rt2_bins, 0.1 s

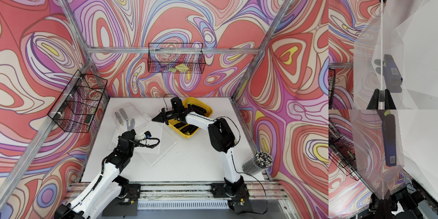R 374 135 177, -15 96 -24, -41 -28 -87, 1. L 285 256 179, 90 4 -43, -40 -28 -87, 7. Camera -137 73 892, 64 -1 -77, -1 -100 0

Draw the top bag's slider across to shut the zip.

0 129 128 128 128 128 127 255 123 138 128 128 128 128 255
